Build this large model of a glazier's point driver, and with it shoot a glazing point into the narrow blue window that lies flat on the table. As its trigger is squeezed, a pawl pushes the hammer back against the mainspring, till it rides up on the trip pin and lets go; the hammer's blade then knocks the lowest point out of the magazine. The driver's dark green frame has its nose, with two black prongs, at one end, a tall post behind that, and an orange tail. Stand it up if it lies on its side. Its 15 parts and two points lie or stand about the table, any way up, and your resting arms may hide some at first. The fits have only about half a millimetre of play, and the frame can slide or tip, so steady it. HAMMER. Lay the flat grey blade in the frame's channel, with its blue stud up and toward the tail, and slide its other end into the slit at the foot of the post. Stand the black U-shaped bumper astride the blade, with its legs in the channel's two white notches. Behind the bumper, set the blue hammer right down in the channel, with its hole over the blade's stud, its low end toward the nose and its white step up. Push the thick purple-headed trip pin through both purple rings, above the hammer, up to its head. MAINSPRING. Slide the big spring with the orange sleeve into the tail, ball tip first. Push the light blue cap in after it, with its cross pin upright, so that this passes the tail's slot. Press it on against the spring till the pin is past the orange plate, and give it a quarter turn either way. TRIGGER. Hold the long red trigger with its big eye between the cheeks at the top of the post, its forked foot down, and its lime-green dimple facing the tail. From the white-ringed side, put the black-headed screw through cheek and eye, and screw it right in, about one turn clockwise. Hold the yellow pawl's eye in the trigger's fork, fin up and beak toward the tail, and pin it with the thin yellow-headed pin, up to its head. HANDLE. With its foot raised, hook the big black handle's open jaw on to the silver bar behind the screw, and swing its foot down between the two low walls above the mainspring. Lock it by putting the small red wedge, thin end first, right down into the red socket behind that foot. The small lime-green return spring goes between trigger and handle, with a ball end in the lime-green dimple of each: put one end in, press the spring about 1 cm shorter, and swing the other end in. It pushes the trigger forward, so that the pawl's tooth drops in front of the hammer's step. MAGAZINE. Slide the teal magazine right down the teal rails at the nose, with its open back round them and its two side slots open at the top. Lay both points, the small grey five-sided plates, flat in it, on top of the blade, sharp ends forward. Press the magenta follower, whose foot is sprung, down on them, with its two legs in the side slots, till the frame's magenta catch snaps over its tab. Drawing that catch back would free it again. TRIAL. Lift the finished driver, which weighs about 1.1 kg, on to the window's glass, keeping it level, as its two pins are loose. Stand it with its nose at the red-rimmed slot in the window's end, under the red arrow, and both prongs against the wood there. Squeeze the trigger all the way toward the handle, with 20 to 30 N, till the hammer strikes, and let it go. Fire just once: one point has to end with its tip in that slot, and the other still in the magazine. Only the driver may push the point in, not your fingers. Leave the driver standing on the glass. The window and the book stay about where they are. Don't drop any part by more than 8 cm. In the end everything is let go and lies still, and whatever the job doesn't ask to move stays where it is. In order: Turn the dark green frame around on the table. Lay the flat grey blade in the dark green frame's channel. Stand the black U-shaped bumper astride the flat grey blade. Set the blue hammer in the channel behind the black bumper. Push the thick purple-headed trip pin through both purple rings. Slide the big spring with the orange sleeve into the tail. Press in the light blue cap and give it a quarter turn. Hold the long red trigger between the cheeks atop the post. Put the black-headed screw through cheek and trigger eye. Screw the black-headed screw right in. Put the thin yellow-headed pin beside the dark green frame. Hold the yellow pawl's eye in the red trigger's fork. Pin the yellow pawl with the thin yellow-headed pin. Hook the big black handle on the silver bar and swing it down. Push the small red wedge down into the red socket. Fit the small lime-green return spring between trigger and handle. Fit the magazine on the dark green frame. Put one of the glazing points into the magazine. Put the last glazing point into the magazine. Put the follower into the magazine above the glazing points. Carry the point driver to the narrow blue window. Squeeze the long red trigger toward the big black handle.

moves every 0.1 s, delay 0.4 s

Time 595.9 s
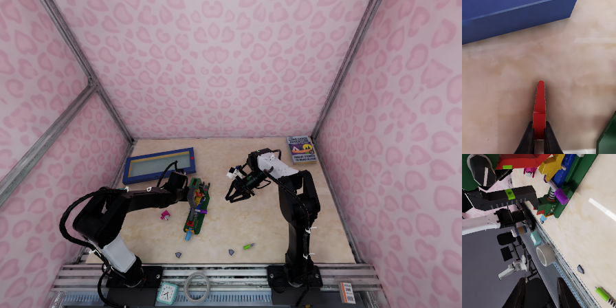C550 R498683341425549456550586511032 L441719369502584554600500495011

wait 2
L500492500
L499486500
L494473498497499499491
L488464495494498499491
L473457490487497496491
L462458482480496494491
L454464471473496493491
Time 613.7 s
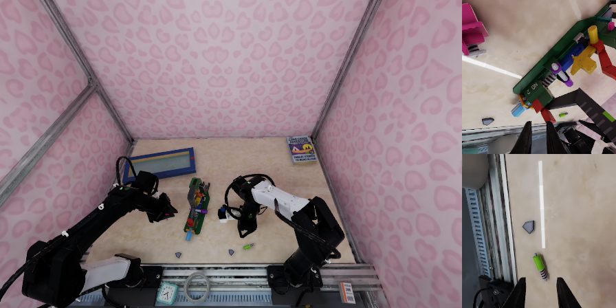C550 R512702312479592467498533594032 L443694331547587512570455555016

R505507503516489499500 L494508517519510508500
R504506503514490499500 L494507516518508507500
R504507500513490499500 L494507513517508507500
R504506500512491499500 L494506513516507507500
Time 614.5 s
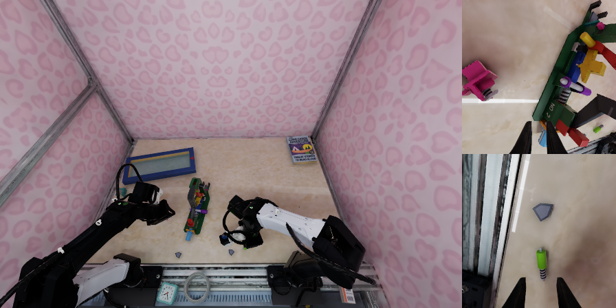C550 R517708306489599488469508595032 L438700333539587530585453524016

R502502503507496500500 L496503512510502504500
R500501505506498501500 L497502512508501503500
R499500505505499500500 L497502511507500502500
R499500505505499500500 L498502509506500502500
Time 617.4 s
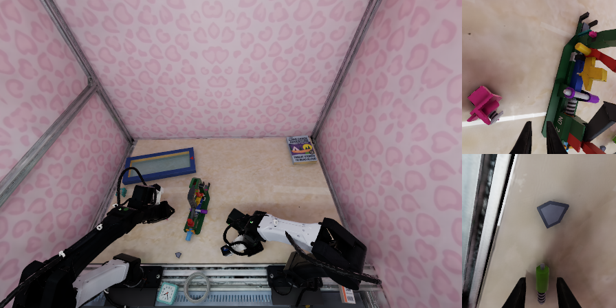C550 R517718305490600499462497593032 L437702337537584540589456511016

R501503499
R501502499
hold
hold
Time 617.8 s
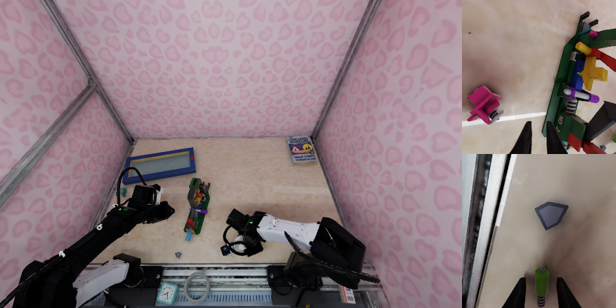C550 R517718305490599499463497593032 L437702336537584539589456511016

hold
R500500500500500500467
R500500500500500500467
R500500500500500500487
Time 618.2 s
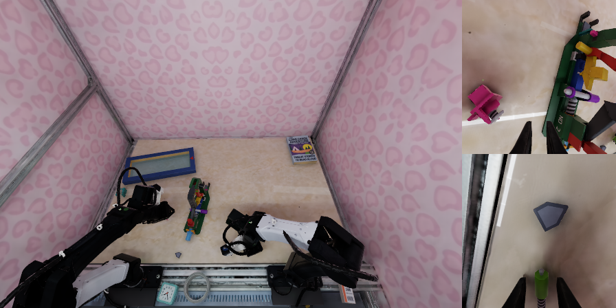C550 R517718305491600499464498593032 L437702336537584539589456511016

R500500500500499500489
R500500500500499500489
R500500500500500500489
hold
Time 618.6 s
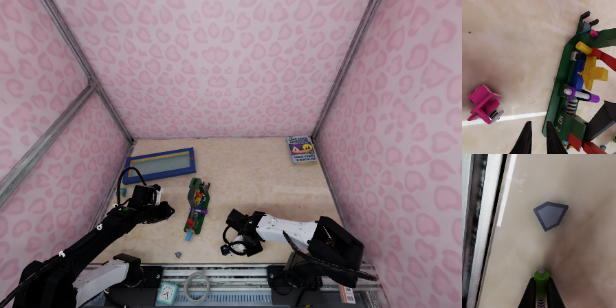C550 R517719305491600499464498593012 L437702336537584539589456511016

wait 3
R500493500 L501499502498499498500
R500487500 L501499504495497495500
R499477502499502502490 L503497508489495491500
R496467505499504504490 L505496510484493488500
R489468510496508509490 L507495511481492485506
R486475511492512512490 L509494508480492483506
R484483511489516514490 L509495505478491482507
R481486510487516516490 L510495504477491482500
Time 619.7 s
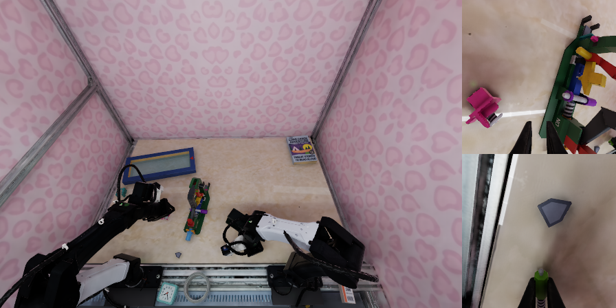C550 R517716305492600498464499593012 L437701339538585536587454517016

R477487511487517518490 L511495503477491482506
R473486513487518519490 L511495502476491481500
R470484514488518521490 L511494501476491481500
R469483516488518522490 L511494502475491481500
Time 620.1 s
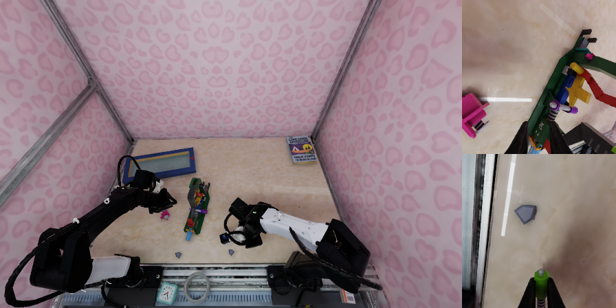C550 R515710310481598494479502598012 L438699346548585523576447537024

R469482518488518522490 L511493502475491480500
R468482519488518523490 L511492501475491480500
R468481519489518523490 L511491500474490480500
R468479520490519523490 L511490500473490480500
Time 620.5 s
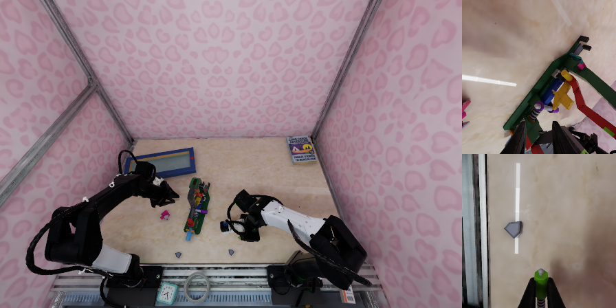C550 R511709313466593487497512599012 L440697351559580512564445554028

R469480519489519523490 L511490500473490480500
R471481519488519523490 L511490500472490480500
R473484517487518522490 L517490501472490479500
R473483518488518522490 L523489504471490479500
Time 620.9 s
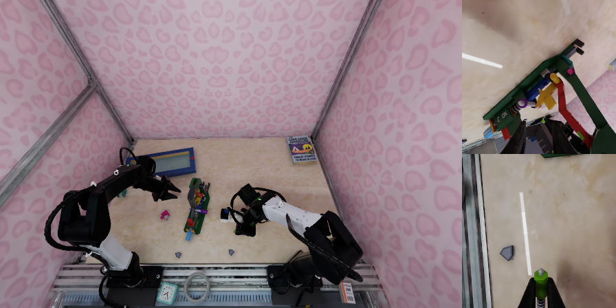C550 R505707319449585487514523596012 L442695356570571503550448570028

R473482518489518523490 L532488508472490479500
R473481519489518523490 L539488511473490480500
R478481516492513519490 L534489506479493484500
R477479518493513519490 L528491505483494486500
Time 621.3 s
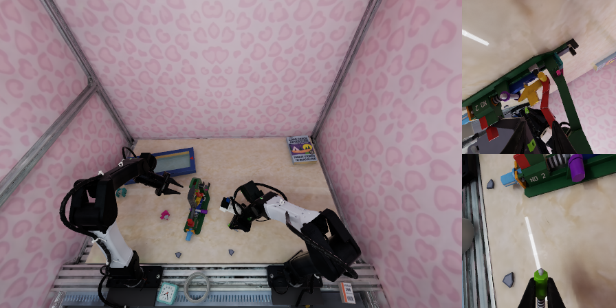C550 R499705323434575490528537589012 L445694362580560497535457583028

R476478519493514520490 L521492505486494488500
R476479520492516522490 L515494503488496491500
R475478521491517523490 L510496500491497493500
R474474523492517524490 L507497497492499494500
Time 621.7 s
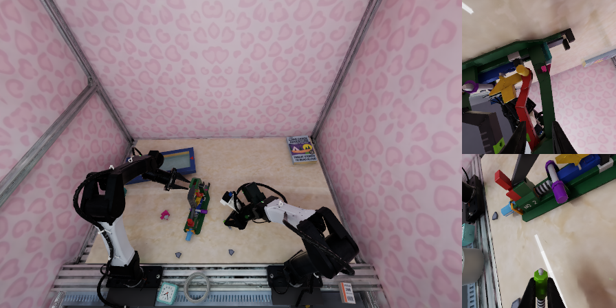C550 R494704327425565494536549579012 L454692366587550494525468591028

R473471525493518524490 L505498494493500494500
R473468525495518524490 L505498493494500495500
R474468526495519524490 L505499493494500495500
R476467529496520524490 L504499494495500496500
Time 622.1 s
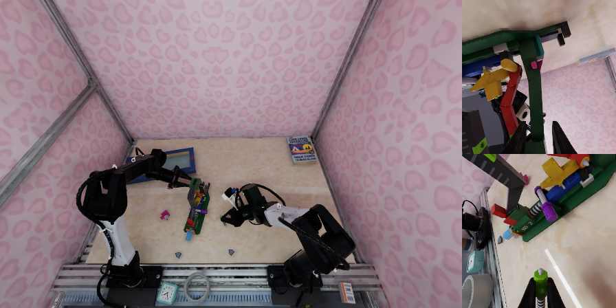C550 R490704331417555503543562565012 L456691368589546495520472594028

R477467530496521524490 L503501494495500497500
R478465531497522524490 L501502494496500498500
R479463530497523524490 L500503495
R480462530497523524490 L500503496
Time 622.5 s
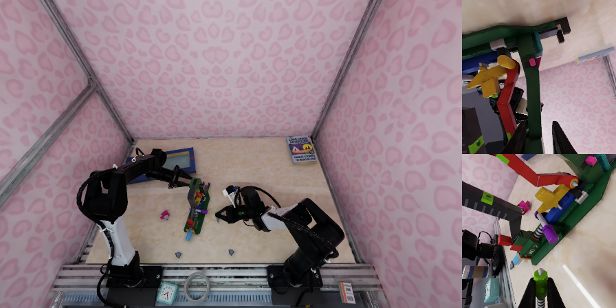C550 R483703336410542514543578546012 L457690368590542494518474595028

R482461530497524525490 L500502498
R483462530497523524490 L500501499
R484460531498523524490 L499501499
R485457530500521524490
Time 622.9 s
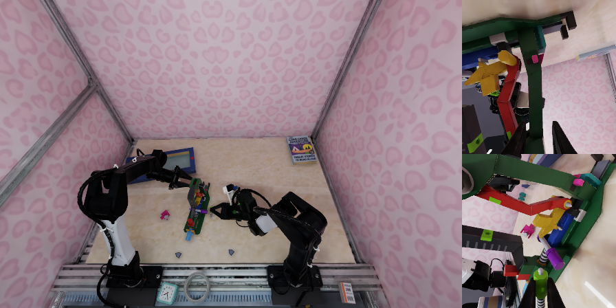C550 R477701341409532528539588528012 L458690367591540493518476595028

R487457528501519523490
R489459524501516521490
R491461520501513519490
R492462517501511518490
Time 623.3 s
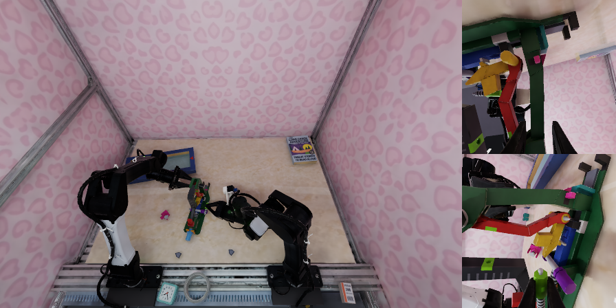C550 R472701346413525543532594511012 L458690367591540493518477596028

R492464514501510516490
R492466512501509515490
R492467511501508515490
R493468511501507514490
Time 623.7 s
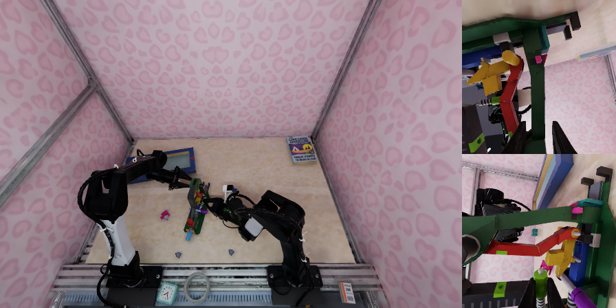C550 R470697350417519553524597502012 L458691367591540493518477596028

R493469511501507514490
R493471510502506513490
R493471509502505512490
R493470509504504511490
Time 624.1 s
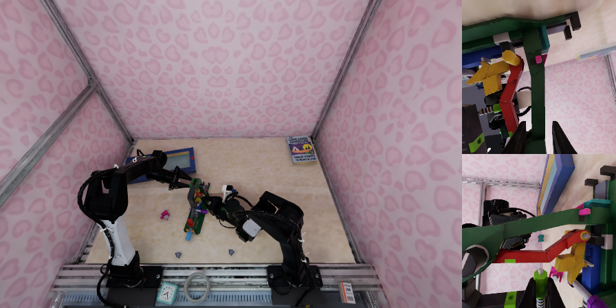C550 R468695351420517557517598496012 L458691367591540493518477596028

R494470508505503510490
R494470508506502510490
R494470507507502509490
R494471507507501509490
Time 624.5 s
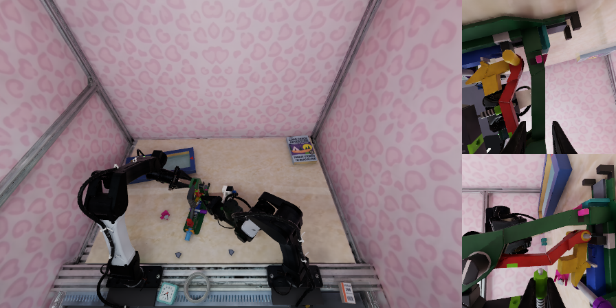C550 R468695351421517560514599491012 L458691367591540493518477596028

R495474504507501508490
R498481502505501506490
R500488501503501504490
R501494501
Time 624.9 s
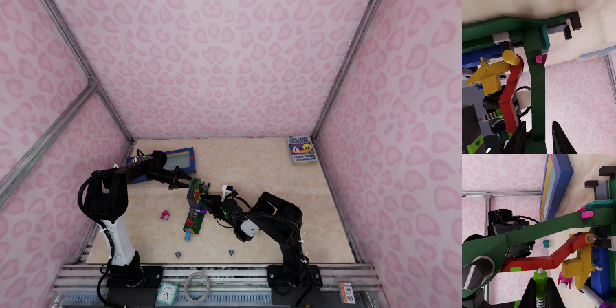C550 R467693352422515561511599491012 L458691367591540493518477596028

R501497501
hold
hold
hold
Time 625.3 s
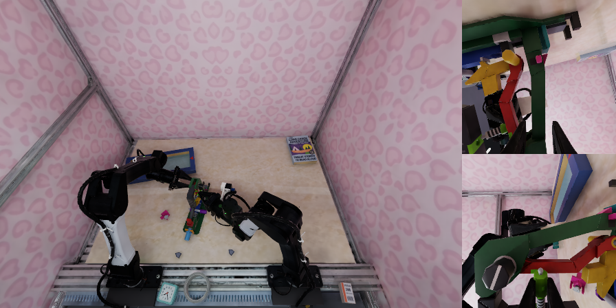C550 R466688353422507562505600495012 L458691367591540493518477596028

hold
L503502500
L505503499500501501500
L510505499
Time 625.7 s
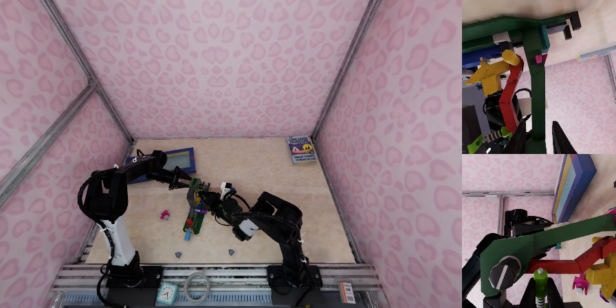C550 R466688353422506562505600496012 L458691367591540493518477596028

L515506500501502501500
L518508500
L517507502
L514506503
L511504504
L510503504
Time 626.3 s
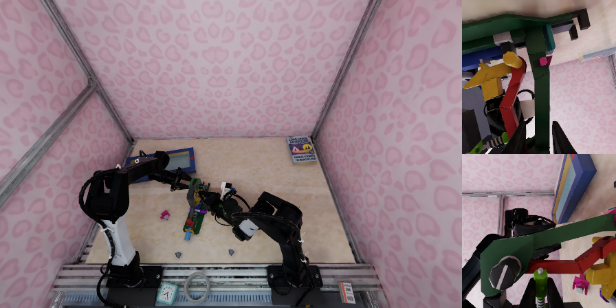C550 R466688353422506562505600496012 L461692365591541490520477595028

L510503504
L510502504
L509501504
L508501504
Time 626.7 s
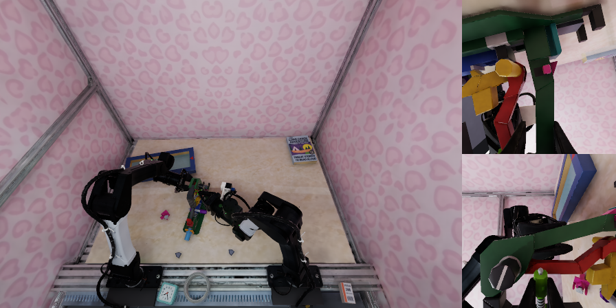C550 R466688353422506562505600496012 L465695365591541490521478595028

L506500504
L504499504
L503498504
L502498504
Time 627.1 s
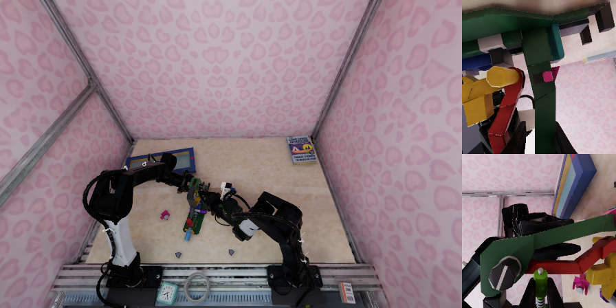C550 R466688353422506562505600496012 L467696365591541490521478595028

L502498503
L502498503
L502498503
L501498502
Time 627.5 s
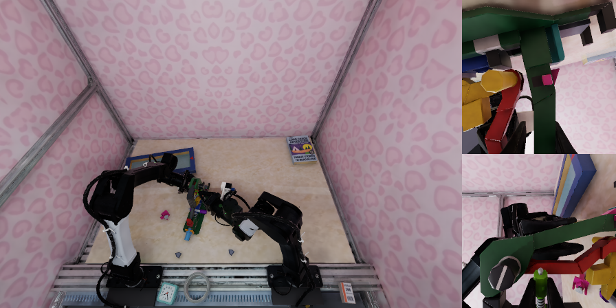C550 R466688353422506562505600496012 L468696365591541490520478595028

L501498501
L500498501
L500498500
L500498500
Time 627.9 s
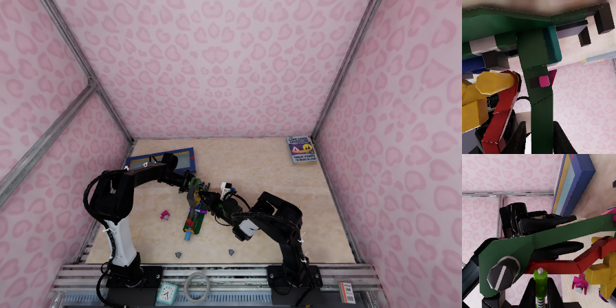C550 R466688353422506562505600496012 L468696366591541491520478595028

L500498500
L500498500
L500498500
L500498500
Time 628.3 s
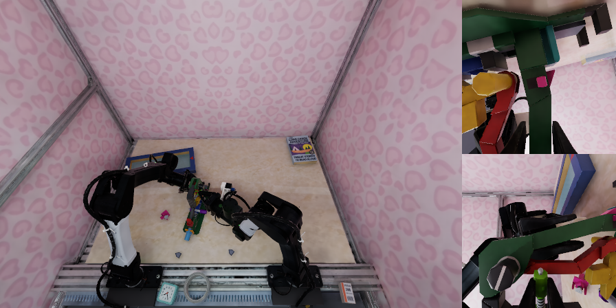C550 R466688353422507562505600496012 L468696366591541491520478595028

L500498500
L500498500
hold
L500498500500500500472
L500498500500500500472
L500498500500500500485
L500498500500500500485
L500498499500500500485
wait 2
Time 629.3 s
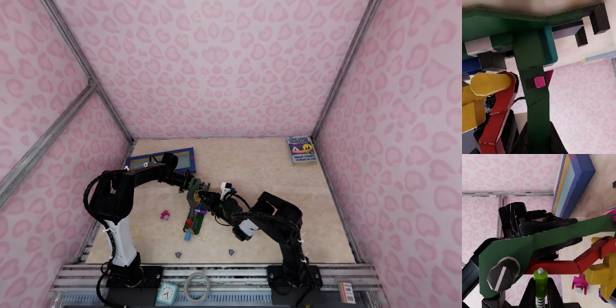C550 R466688353422507562505600496012 L468696366591541491520477595017

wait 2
R498500499500497499490
R496500499500495499490
R496500499501495499490
R497498500501496500490
R497497501
R498497501
R498497501
R498497501
R498498501
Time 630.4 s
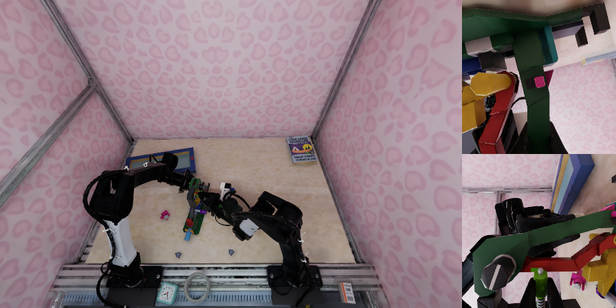C550 R465689352420508559506600495012 L468696366590542491520477595017

hold
hold
hold
hold
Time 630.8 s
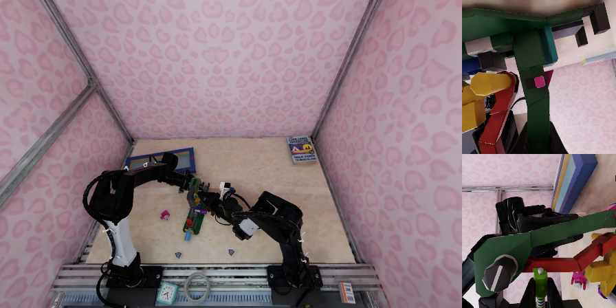C550 R465688352419507558505600496012 L468696366590542491520477595017

R499501499
R498501497500499500490
R498501497
R498501497
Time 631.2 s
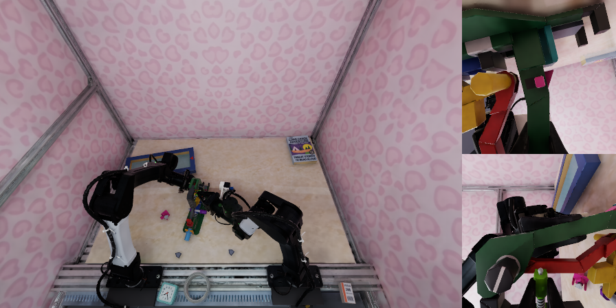C550 R465688352419507558506600496012 L468696366590542491520477595017

R498501497
R498501497
R499501498
hold
R499501499
R499500498
R498500498
R498499497501499501490
R498499496501498501490
R497499496
R497499495500497500490
R496499494500497500490
R495499492500496500490
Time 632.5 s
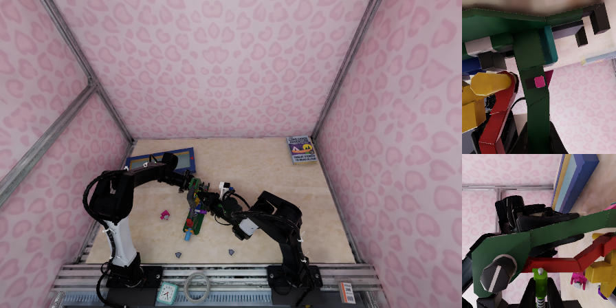C550 R464688352419507558506600496012 L468696366590542491520477595017

R494499490500495500490
R493499489500494500490
R492499487500493500490
R491499486500493500490
R491499485500492500490
R490500485500492500490
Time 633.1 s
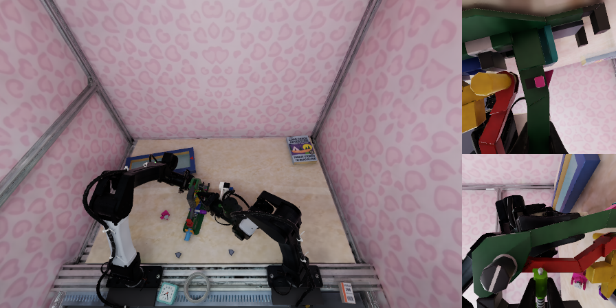C550 R464688352418506557505600497012 L468696366590542491520477595017

R491499485500492500490
R491500485500493500490
R492500486500493500490
R492500487500494500490
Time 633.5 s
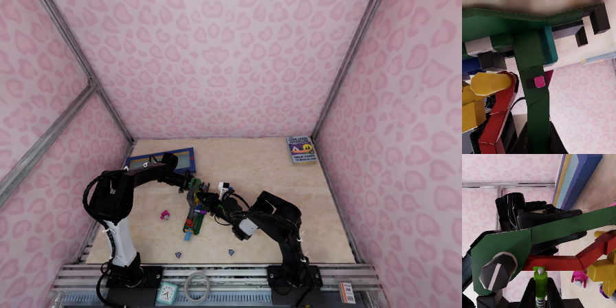C550 R464688351417506556505600497012 L468696366590542491520477595017

R493500488500494500490
R493500488500494500490
R493500488500494500490
R494500489500495500490
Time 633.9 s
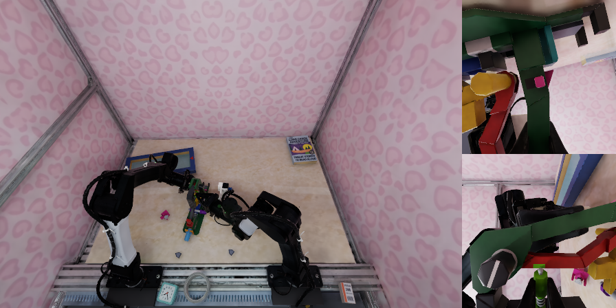C550 R463688351417506555505600497012 L468696366590542491520477595017

R495500491500496500490
R497500494
R498500496
R499500497
R499501498
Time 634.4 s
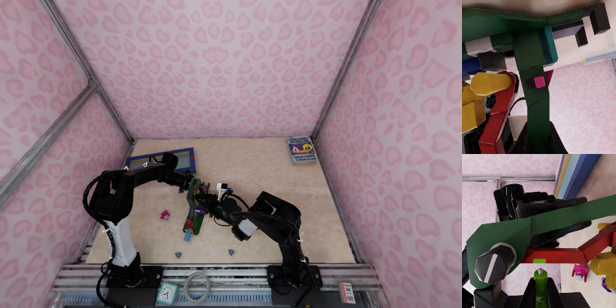C550 R462688349415506552505600497012 L468696366590542491520477595017

hold
hold
hold
hold
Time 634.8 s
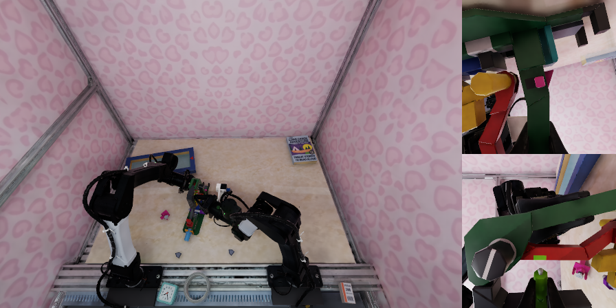C550 R461688348414506551505600497012 L468696365590542491520477595017

hold
R500500500
R501500501500498499490
R501500501500497499490
R500501501500496499490
R500501501500495499490
R500501502500495499490
R500501503500495499490
R500501503499495499490
R499501503499495500490
R499501504499495500490
